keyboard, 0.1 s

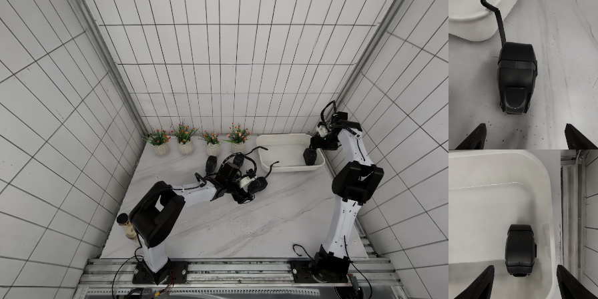R 504 677 586, 1 93 37, 100 0 -3, 68. L 108 732 368, 69 68 24, 39 -7 -92, 79. Camera 796, 0 76 65, 100 0 0

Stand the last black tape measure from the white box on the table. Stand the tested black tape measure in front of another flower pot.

R> x1
